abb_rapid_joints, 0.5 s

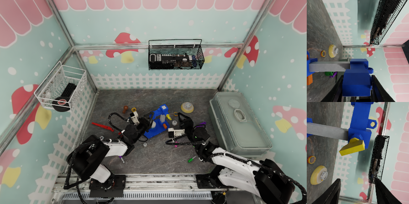R joints 39 63 20 38 17 -97, 305 -116 214, 92 39 -7, 0 18 98, 57. L joints -38 88 24 66 0 -89, 329 51 196, 80 -60 4, -4 2 100, 42. Camera -115 47 883, 63 -1 -78, -1 -100 0
T_ROB_R: MoveAbsJ [39.3,62.9,20.1,37.9,17.0,-96.8], vmax, fine, tool0;
T_ROB_R: g_MoveTo 57.1;
T_ROB_L: MoveAbsJ [-38.3,88.4,24.0,66.2,-0.4,-89.1], vmax, fine, tool0;
T_ROB_L: g_MoveTo 42.5;

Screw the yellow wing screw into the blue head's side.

T_ROB_R: MoveAbsJ [40.8,62.4,18.9,39.2,9.4,-96.7], vmax, fine, tool0;
T_ROB_R: g_MoveTo 58.4;
T_ROB_L: g_MoveTo 26.8;
